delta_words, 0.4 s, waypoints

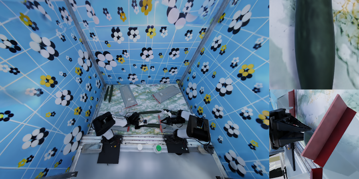R 241 826 273, -90 43 6, 43 90 -1, 1. L 54 895 259, 71 70 -4, -5 0 -100, 21. Camera 915, -3 76 65, 100 4 0

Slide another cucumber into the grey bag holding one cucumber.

R right 0 close 1 L right 72 up 25 away 13 tipaway 1 ccw 1 tipright 17 close 3
